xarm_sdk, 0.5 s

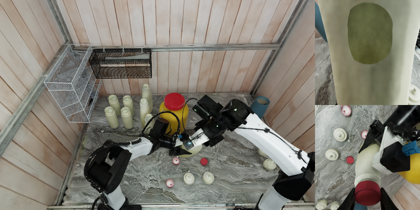R 238 -49 268, 20 20 -96, 80 54 28, 38. L 260 -16 138, -6 -93 -37, -98 12 -14, 44. Camera -139 101 911, 66 4 -75, 3 -100 -3
right.set_servo_cartesian([237.9, -48.7, 268.3, 163.9, -2.8, 124.6])
right.set_gripper_position(345)
left.set_servo_cartesian([260.0, -15.9, 138.3, -159.7, -66.9, -115.5])
left.set_gripper_position(404)

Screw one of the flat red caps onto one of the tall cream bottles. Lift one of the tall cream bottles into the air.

right.set_servo_cartesian([238.5, -43.3, 260.1, 172.7, -14.5, 74.8])
right.set_gripper_position(0)
left.set_servo_cartesian([259.8, -18.0, 144.4, -155.3, -68.0, -120.4])
left.set_gripper_position(0)
